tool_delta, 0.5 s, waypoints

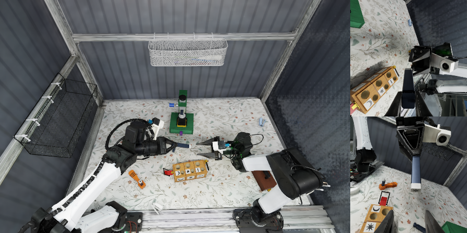R 104 686 371, -100 -2 -4, -3 -34 94, 42. L -14 627 359, 84 44 33, 54 -78 -32, 17. Camera 880, -1 77 63, 100 1 0

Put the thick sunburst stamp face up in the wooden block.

R493504503493502498499 L500500500500500500483
